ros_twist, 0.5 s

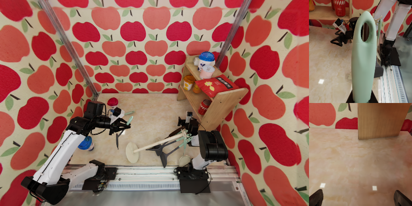R 379 -307 99, 95 3 -32, 3 -100 -2, 91. L 177 92 342, 6 -93 -37, -99 -10 10, 15. Camera -129 -48 903, 64 -1 -77, -1 -100 0

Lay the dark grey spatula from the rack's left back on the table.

right_twist: {linear: {x: 0.000, y: 0.000, z: 0.000}, angular: {x: 0.00, y: 0.00, z: 0.00}}
right_gripper: {position: 0.091}
left_twist: {linear: {x: 0.232, y: 0.030, z: -0.158}, angular: {x: 0.74, y: 0.37, z: 0.48}}
left_gripper: {position: 0.000}
